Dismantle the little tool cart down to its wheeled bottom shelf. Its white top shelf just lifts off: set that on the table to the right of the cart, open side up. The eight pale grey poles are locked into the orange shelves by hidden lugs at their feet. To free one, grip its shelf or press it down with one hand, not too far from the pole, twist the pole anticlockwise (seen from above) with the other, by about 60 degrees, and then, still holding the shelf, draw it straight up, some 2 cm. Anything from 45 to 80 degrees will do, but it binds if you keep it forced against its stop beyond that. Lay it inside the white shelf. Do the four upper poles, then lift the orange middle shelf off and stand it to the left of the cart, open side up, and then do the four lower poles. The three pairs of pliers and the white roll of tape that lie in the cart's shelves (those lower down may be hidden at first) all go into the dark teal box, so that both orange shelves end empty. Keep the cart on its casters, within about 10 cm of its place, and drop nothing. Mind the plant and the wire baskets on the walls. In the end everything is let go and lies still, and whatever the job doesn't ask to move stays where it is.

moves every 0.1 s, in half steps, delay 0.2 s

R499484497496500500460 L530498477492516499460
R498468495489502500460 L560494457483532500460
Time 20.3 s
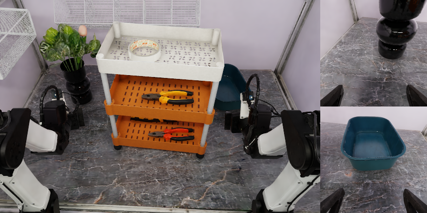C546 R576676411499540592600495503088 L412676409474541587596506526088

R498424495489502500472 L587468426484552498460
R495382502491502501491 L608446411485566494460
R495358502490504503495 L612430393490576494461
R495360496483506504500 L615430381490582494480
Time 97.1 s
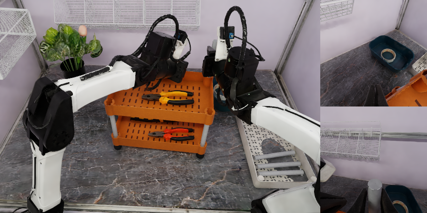C546 R541609417485501599599500515015 L521632424552546572581500441000

R496504499498498499486 L496520499493500506500
R498502499498498499486 L496520499493500506500
R479502492498470499490 L496520499493500506500
R463502486498440499490 L496522499493500506500
R459492478502418501490 L496522499493500506500
R458482471506406502490 L496520499493500506500
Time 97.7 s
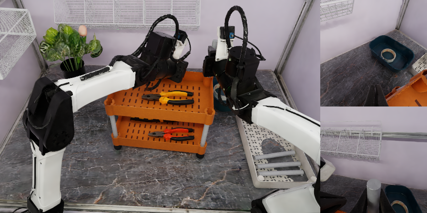C546 R541609417473502596596500527015 L520632424552546572581500441000

R462482466508404501490 L496520499493500506500
R465480463508402501490 L496520499493500506500
R470482461508402501490 L496520499495500507500
R477484461509404499490 L496520499495500507500
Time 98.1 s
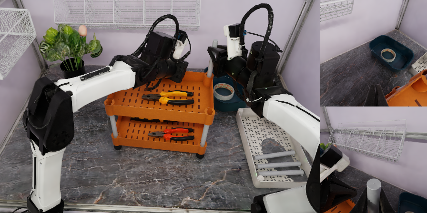C546 R540609416437502578578502563015 L521632424552547572581500441000

R482484463509412499490 L496520500495500507500
R488486465509418499490 L496520500494500504500
R492494477506438500490 L489566489483500515500
R495500492504454500490 L482610480471500525500
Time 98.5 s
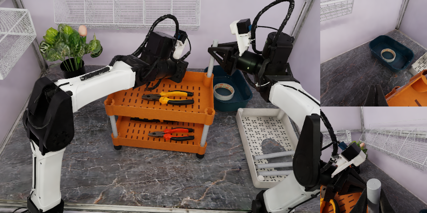C546 R539609416412501547547505588015 L521632424552547572581500441000

R495500492504472500490 L475642471462500532500
R497500492504484500490 L468674462454500540500
R497488490507492498490 L462690455448500544500
R497478490509494499490 L457704449444502549500
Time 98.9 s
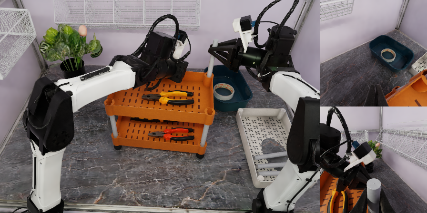C546 R539609416406501535535505593015 L521632424552547572581500442000

R496460488513494499490 L457702451444502549500
R496444483515494499490 L457700451446502550500
R495430479522496498490 L457702451446502550500
R497416473530496499490 L457702451446502550500
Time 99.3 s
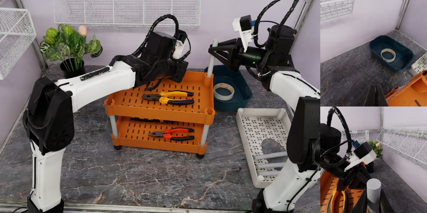C546 R539609416406501535535506593015 L521632424552547572581499442000

R497408469535496499490 L457702451446502550500
R498398467541496499490 L457702451446502550500
R496398466539496498490 L457702451446500550500
R496400466539496498490 L457700451446500550500
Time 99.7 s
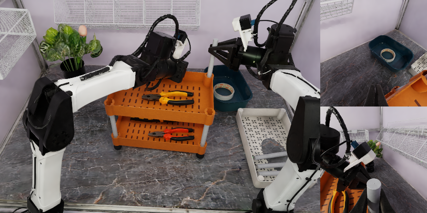C546 R539608416406502535535507593015 L521632424552547571581499441000

R496404466539496498490 L456702453446502550500
R496406466539496498490 L456702453446502550500
R498406467539496498490 L476604478472500528500
R498408467539496498490 L497508503499500504500
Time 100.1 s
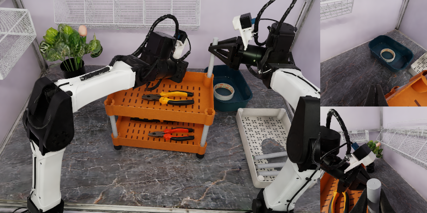C546 R539607416406502535535507594015 L521632423552547571581499442000

R497414469539496498490 L497512503
R498426471536498497490 L495520502497500507500
R499458480522500498490 L495520502497500507500
R500534511491500501490 L495520502497500507500
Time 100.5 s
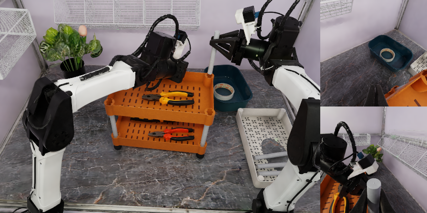C546 R538591411406495533533487594015 L521632423552547571581499441000

R503586546469502503490 L495520502497500507500
R503592553464504503490 L495520502497500507500
R503568537471504502490 L495520502497500507500
R502528516484504502490 L495520502497500507500
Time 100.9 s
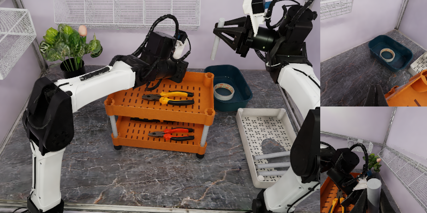C546 R538592410405495531531483594015 L521632423552547571581499441000

L495520502497500507500
R501496498 L495520502497500507500
R501496498 L495520502497500507500
R500496496 L495520502497500507500
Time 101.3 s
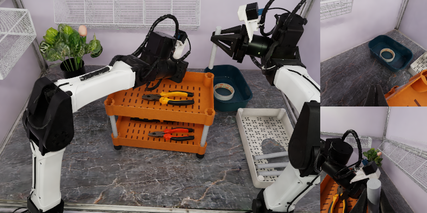C546 R538596412405496532533490594015 L521632423552547571581499441000

R500494496 L495520502497500507500
R500494496 L495522502497500507500
R500494496 L495520502497500507500
R500494496 L495520502497500507500
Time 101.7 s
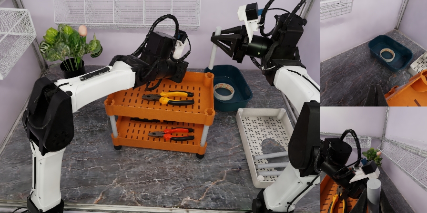C546 R538596412406496533533491594015 L521632423552547571581499441000

R500494496 L495520502497500507500
R500494496 L495520502497500507500
R499496497 L495520502497500507500
L495520502497500507500
L495520502497500507500
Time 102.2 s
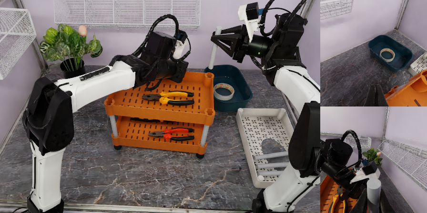C546 R538596412406496533533490594015 L521632423552547571581499441000

L495520502497500507500
L495520502497500507500
R528502494500514494490 L493474497499500502500
R554502487500530489490 L491428490499500497500
R577522478497544480490 L480418486503504499500
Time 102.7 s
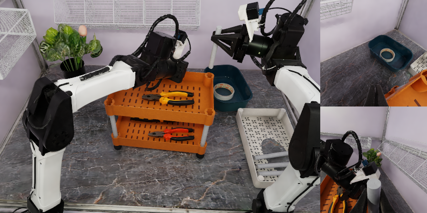C546 R539595412406496533534490594015 L521632423552547571581499441000

R586546473494552472490 L473414485507506498500
R577600472484550457490 L439402470517510494540
R571648472476546446490 L401392446524514494540
R565684471467532436490 L366396431524518494525
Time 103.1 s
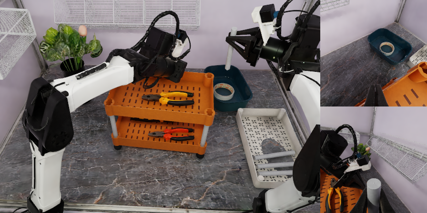C546 R553598406420507559557481580015 L516632416552557564578500438027

R562700466461518429490 L357390436528518489500
R562688457461500425490 L371376441535522481500
R560674446461488425490 L381376437538528478500
R561662442460478427490 L389382433537534476500
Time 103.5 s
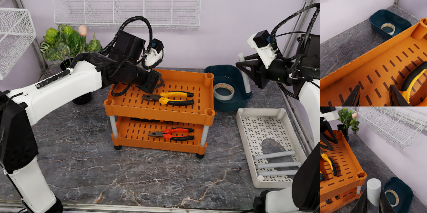C546 R563623402436542565559473576015 L490632402553563557574499433040

R561644438462470427490 L391388432537538476500
R559628435463464430490 L395398429539542472500
R559620435461462434490 L397408422539546470500
R561612436461462435490 L398420426541542467500
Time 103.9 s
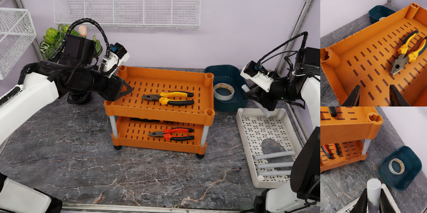C546 R572642395450570551544469585015 L470629392562560551568493427040

R564608439460462437490 L398428432543538465500
R566604446459464439490 L394442448549522472500
R564606450457466440490 L389452459557508481500
R559606452456472447490 L400456481558502495500
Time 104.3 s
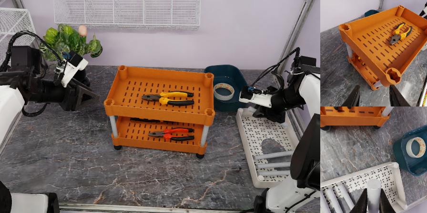C546 R584659388474592531518473595015 L445629381574546549562481424040

R549600457456474453490 L411456502557502507500
R539594466461480461490 L428462519551504513500
R529592475464484467490 L436464527547504518500
R514590482473488481490 L451462528544502519500
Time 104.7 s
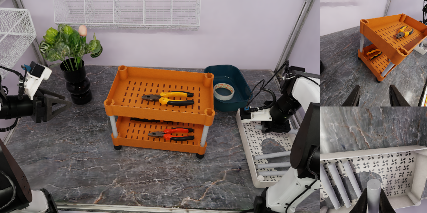C546 R592673384496599512504488599015 L430632380574538555565480426040

R501588486481492493490 L461462530540502520500
R494576483485494501490 L473458526538502519500
R490566481485494505490 L475452525536502518500
R488550482484494507490 L479448522538500519500
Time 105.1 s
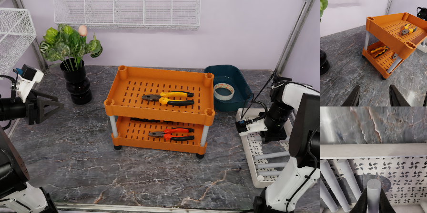C546 R593685383502600506502494600015 L427635381575538555564481426040

R486540480484496507490 L481446522538500519500
R485528477486496508490 L481448522536500518500
R485520477486496508490 L481448522536500518500
R485518477486496508514 L484454519534500517500
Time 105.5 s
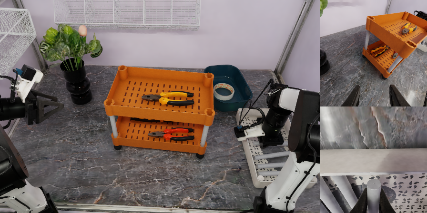C546 R594689383502600505502495600015 L426634381574537555564483425040

R485516477486496508511 L490470513525500512500
R485516477486496508509 L495482509518500509500
R486516475484496507500 L495492509510500506500
R486516475484496507500 L495498507
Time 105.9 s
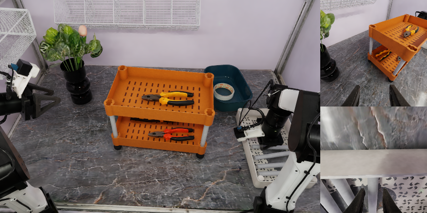C546 R594689383503600505502495600025 L425628383572534560565496424040

R487512478487496506500 L497500503
R489504485492496505500
R490500492
R493500495
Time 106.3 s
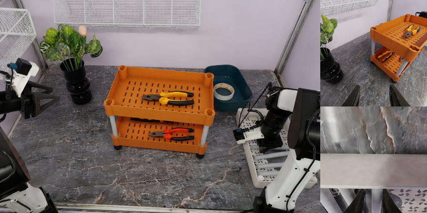C546 R593691380501600500500500600025 L424628384572534561565499424040

hold
hold
hold
hold
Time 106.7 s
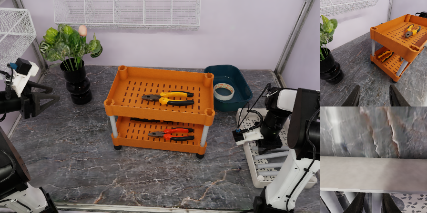C546 R592691380499600498499502600025 L424628384572534561565499424040

R495464496499502502500
R488428487498502506500
R473384487504504512500
R461352491511508517500
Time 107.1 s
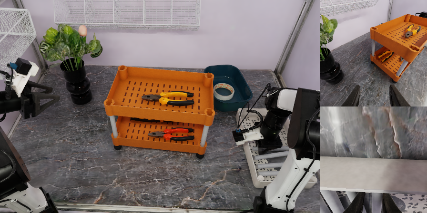C546 R591689378498600495499505600025 L424628384572534561565499424040

R439334491516512525540
R423334487516514532540
R410344484512516537531
R404348487510518540511
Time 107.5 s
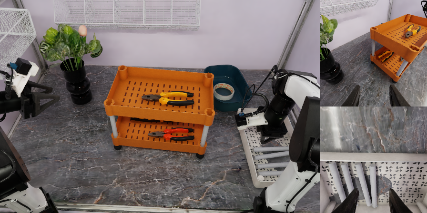C546 R584666380489599505501495600065 L424628384572534561565499424040

R400354493509518544506
R397358499510520547500
R390360502510518547500
R386362507509518549500
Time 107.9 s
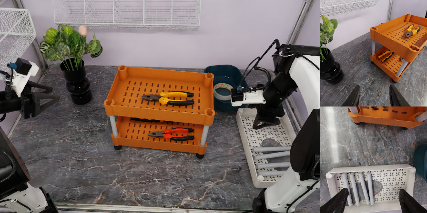C546 R568641382469594514508488599075 L424628384572534561565499424040

R378374517508514546500
R372392525505510543500
R367430532497504531500
R370458537493500519500
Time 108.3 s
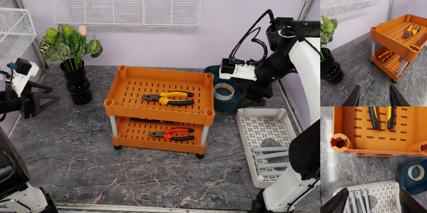C546 R551623384453586520511483598075 L424628384572534561565499424040

R365496538486496508500
R363520539485494501500
R373532534486496497500
R386532535490498494500
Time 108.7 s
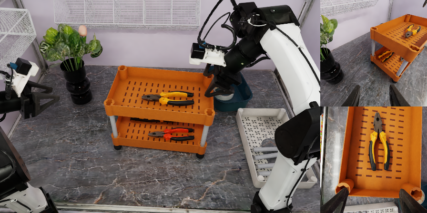C546 R528622387447585507502493600075 L424628384572534561565499424040

R410520534497502497500
R425510533500504500500
R452504531504506501500
R468500533506504502500
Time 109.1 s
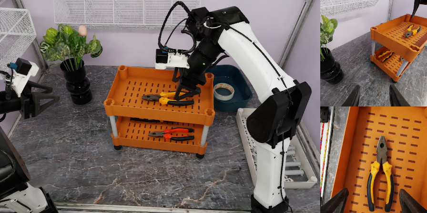C546 R510629390451587496496502600075 L424628384572534561565499424040

R485496527506506502500
R494494521507506503500
R497492514506506502500
R497490514507504503500
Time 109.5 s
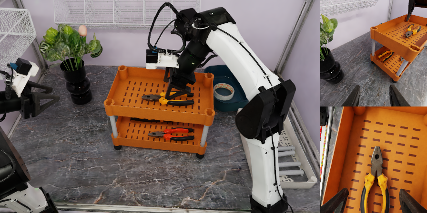C546 R506631392450587496495502600075 L424628384572534561565499424040

R497490514507504503500
R497490514507504503500
R497490514507504503500
R498490512507504503500
R498490510506502502500
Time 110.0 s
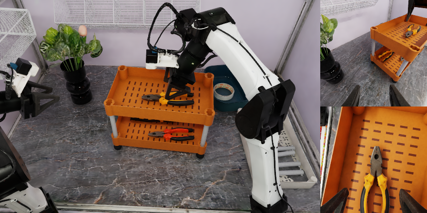C546 R506631392450587497497502600075 L424628384572534561565499424040

R500492504
R501492503
R500494500
R502494501
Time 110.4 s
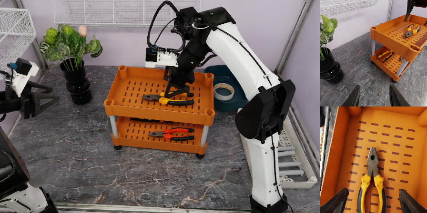C546 R506630394450587499497500600075 L424628384572534561565499424040

R501496498
hold
hold
hold
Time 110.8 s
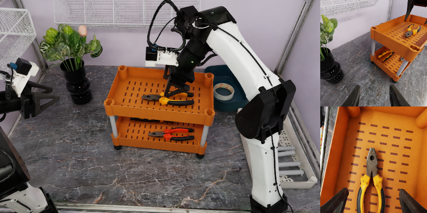C546 R505629394449586500497499600075 L424628384572534561565499424040

R498506499504500501500
R495512502507502503500
R495530502507502503500
R492536503507500503500
R492540503506500502500
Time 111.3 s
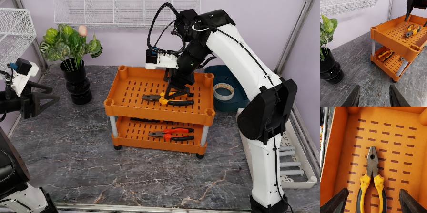C546 R506633393450587499498500600075 L424628384572534561565499424040

R492542505504498501500
R495538502500500500500
R497530497496500499500
R497514497
